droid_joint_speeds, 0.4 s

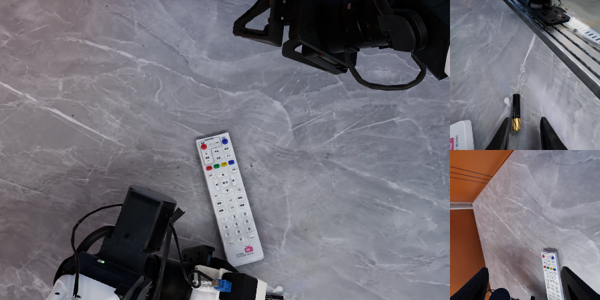R joints 7 105 85 -35 -32 41, 450 -157 182, 42 59 -69, -21 -68 -70, 75. L joints -40 117 57 -11 58 65, 185 -42 24, -42 -76 -50, -89 46 4, 34. Camera 150 -3 768, 30 -10 -95, -32 -95 0

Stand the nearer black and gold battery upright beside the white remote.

[0.00, 0.00, 0.00, 0.00, 0.00, 0.00, 0.18, -0.05, 0.03, 0.00, 0.11, -0.03, -0.09, 0.63]
